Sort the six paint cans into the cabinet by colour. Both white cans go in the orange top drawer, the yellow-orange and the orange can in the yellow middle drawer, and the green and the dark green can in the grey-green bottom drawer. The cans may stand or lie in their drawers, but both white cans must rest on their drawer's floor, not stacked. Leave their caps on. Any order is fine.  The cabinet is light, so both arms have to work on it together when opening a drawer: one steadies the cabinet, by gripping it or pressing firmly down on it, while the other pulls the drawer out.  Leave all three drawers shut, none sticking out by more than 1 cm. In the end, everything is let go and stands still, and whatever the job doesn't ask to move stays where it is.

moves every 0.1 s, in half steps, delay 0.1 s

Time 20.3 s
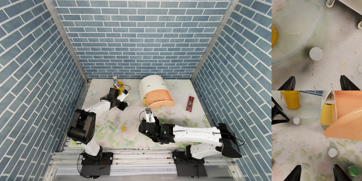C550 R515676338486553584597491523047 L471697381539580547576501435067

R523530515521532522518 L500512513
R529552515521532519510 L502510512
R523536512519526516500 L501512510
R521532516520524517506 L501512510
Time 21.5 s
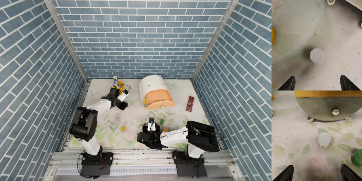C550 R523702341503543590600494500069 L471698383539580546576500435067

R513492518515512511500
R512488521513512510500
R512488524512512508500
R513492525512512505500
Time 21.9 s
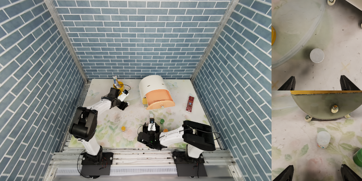C550 R524704342504542591600497498069 L471698383539580546576500435067

R513494525511510504500
R513494525511508504500
R512490521510508502500
R511488517510506502500
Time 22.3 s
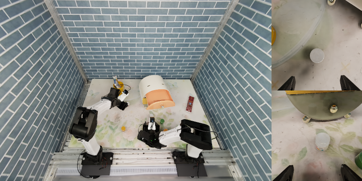C550 R524705345505541591600497495069 L471698383539580546576500435067

R509486511510506502500
R509486511510506502500
R511486509508506501500
R511486509508506501500
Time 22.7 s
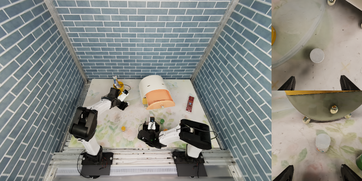C550 R524705345505540591600498496069 L471698383539580546576500435067

R512488508508506501500
R508490506506506500500
R505492503
R501494502
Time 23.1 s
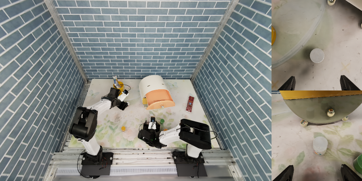C550 R525704346507538592600498493069 L471698383539580546576500435067

R498496501
hold
hold
R496496501
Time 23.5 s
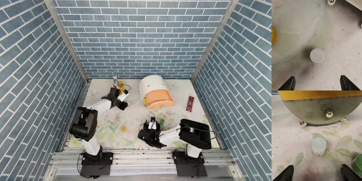C550 R526704346508537592600497493069 L471698383539580546576500435067

R496496501
R496496501
hold
hold
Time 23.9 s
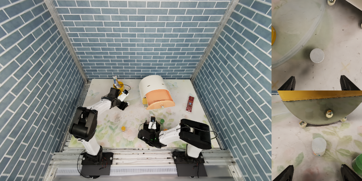C550 R526704346508538592600497493069 L471698383539580546576500435067

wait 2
R503506513 L505514506
R509514526 L510528515
R513526544 L518544524
R512538545499494498500 L522546529
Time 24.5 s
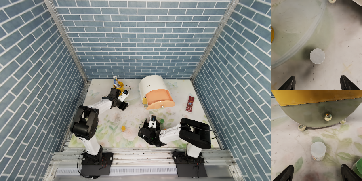C550 R527703351510536593599500489069 L471703384539581544577498436067

R504540536496490498500 L522532529
R493532529496488498500 L522522529507500499500
R488524526497488500500 L525512526509500498500
R488524523497490500500 L525512523507500499500
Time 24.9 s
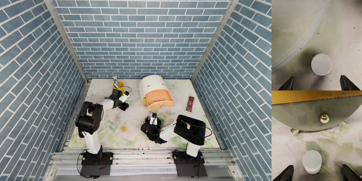C550 R530707358511536593599499489069 L473710388539580544577498436067

R490524519496490498500 L521514519
R489522515497490500500 L517510514
R489520512497490500500 L516510513
R489520512497492500500 L515508511
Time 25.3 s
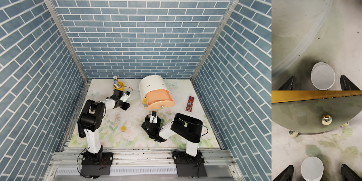C550 R530709360510536593599499489069 L475712390540580545577498436068

R490520513496492501500 L517510511
R490518513496492501500 L516510510
R486516509496492501500 L514506507
R485514504497492500500 L511502504
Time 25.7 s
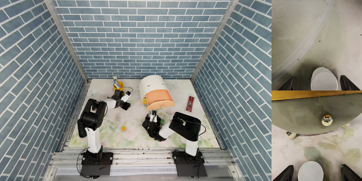C550 R531710362511537592599499489069 L476714391540580545577498436068

R484514500497492500500 L510498502
R487514498497492500500 L508498501
R487514498497492500500 L508500501
R489512496497492500500 L508500501
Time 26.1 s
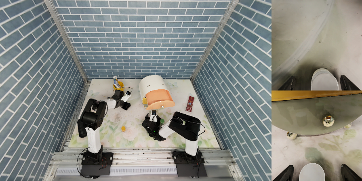C550 R530710363510536593599499490069 L476714391540580546577498436068

R492512496497494500500 L508500501
R495506497
R499506498
R502504499
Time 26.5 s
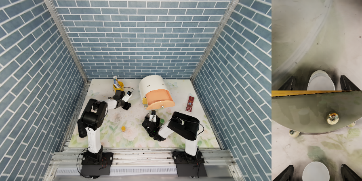C550 R529711363507537592600499492069 L477714391539580546577499436068

R502504499
hold
R503502497
R504502499
R504500499
R504500499
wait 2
R502500499500500500460 L499500498500500500460
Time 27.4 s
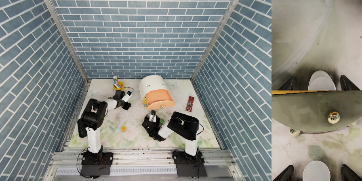C550 R529711362507538592600499493069 L477714391539580546577499436068

R502500499500500500460 L499500498500500500460
R500500500500500500473 L499500498500500500474
R500498500500500500491 L499500498500500500491
R500498500500500500492 L499500498500500500492
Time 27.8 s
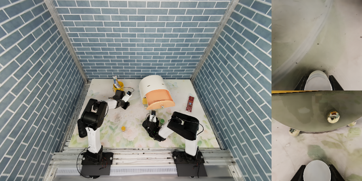C550 R529711362507538592600499493033 L477714391539580546577499436032

R500498500500500500492 L499500498500500500492
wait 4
R503490482 L500480500
R506482464500500500486 L500460500
R511462436497500500490 L505424493500504500490
R514442420497500503490 L511390491
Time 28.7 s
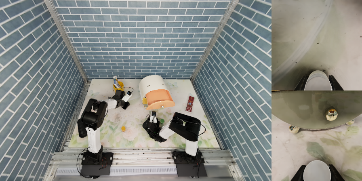C550 R529710358505540592600497495033 L477713391538581545577499436032

R517414412491502502490 L526354481504514499490
R528404409485504497490 L540342469503520500490
R539394420478502492490 L548350449500526503490
R547386432474498488490 L552364435494530505490
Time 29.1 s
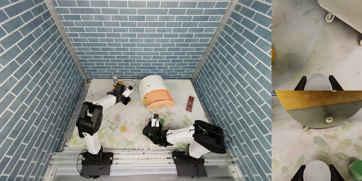C550 R528693344498544590600505500033 L482690391542578547573502432032

R559382453473492484490 L556376424491532505490
R561384464472486479490 L558378423490534506490
R561386482473478478490 L562382422492534506490
R561384498475474477490 L566382420492536506490
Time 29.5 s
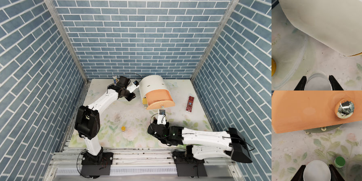C550 R534670339493553585600506504033 L493670384547578540562503421032

R563386515478466477490 L572400421492536506490
R555386525479458478490 L576422426489534509490
R543406529486450480490 L568464438485530510490
R529426531490444482490 L560492447483524511490
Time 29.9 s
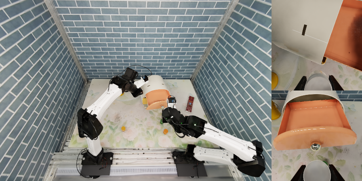C550 R546651345490560580599501512033 L508650377554577535547506412032

R513444528494442487490 L545502454486520512490
R505448537498434491490 L552496459489520509490
R500446547506428498490 L560490463492520506490
R487456534508440501490 L542494470494516505490
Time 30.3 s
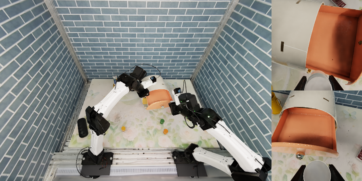C550 R555645353479565573595496530033 L518648373555579527538505408032

R478462536514434504490 L532514476494512505490
R472462544518430509490 L527528482494510508490
R492464565523430512490 L528538492494506505490
R490468569529428515490 L526550497495504504490
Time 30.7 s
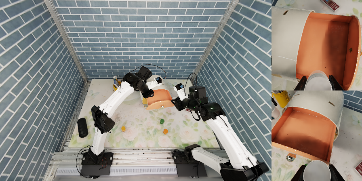C550 R560647361461566564585498553033 L525652370554581522534503406032

R479472559533426517490 L514552501
R476470552535430517490 L510544505
R475466542534440516490 L508520506502500499490
R477464535533450514490 L508506506
